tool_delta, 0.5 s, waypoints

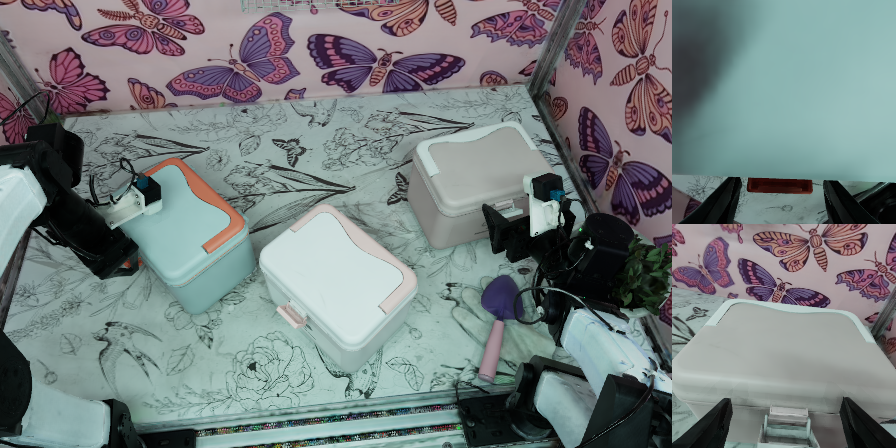R 286 627 460, -31 20 93, 94 -10 33, 76. L -341 647 370, 10 99 10, 74 0 -68, 59. Camera 782, 0 83 56, 100 0 0

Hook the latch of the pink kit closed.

R471495497499491510501 L501503463497515504501
